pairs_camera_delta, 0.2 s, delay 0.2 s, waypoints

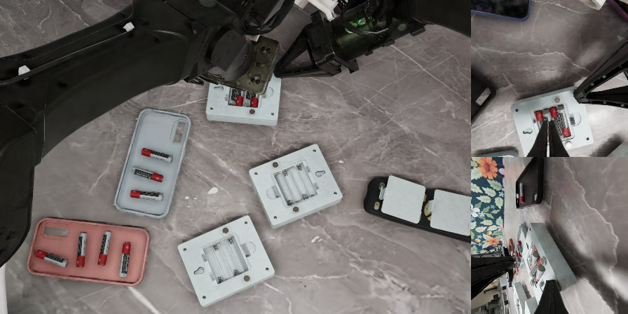R 65 -122 777, -82 35 45, 49 5 87, 0. L 10 -120 743, 18 -2 98, 93 32 -16, 5. Camera 723, -3 -35 -94

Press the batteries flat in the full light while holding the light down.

R: position x=+6 y=+11 z=+18 rotation rx=-1.3 ry=+3.6 rz=-0.9 | L: position x=-1 y=+5 z=+15 rotation rx=-1.5 ry=-0.8 rz=+0.3 grip=-1
